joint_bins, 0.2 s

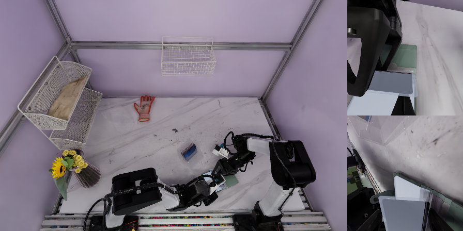R joints 5 103 51 -55 -47 -23, 205 -157 37, -28 71 -64, 22 -60 -77, 60. L joints -75 111 43 36 -12 -6, 145 -141 38, 40 -76 -51, -89 -46 -1, 0. Camera -114 67 889, 63 -2 -78, -1 -100 1

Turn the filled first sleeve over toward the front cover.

127 127 127 127 128 127 187 128 128 128 128 128 128 0
